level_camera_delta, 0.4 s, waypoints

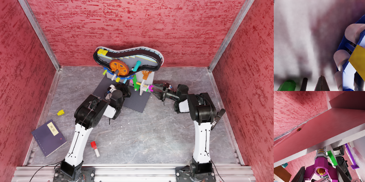R 128 852 610, -92 1 38, -16 90 -41, 46. L -36 859 665, 30 0 95, -33 -94 11, 0. Camera 962, 2 82 57, 100 -3 0

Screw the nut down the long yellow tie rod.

R500502500499499500515 L499500501499500500500
